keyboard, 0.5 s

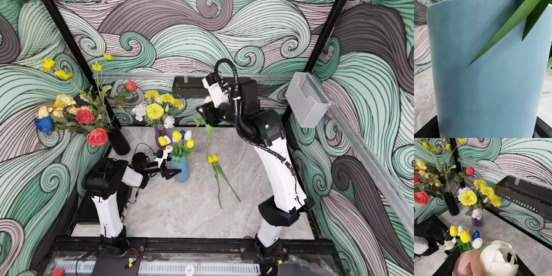R -7 379 473, -61 36 71, 76 3 65, 50. L -147 758 488, 98 2 21, 21 -3 -98, 87. Camera 886, 0 75 66, 100 0 0

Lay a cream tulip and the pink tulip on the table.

R> d25 f57 w24 k9 e3 l6 x11 L> d1 s1 x16
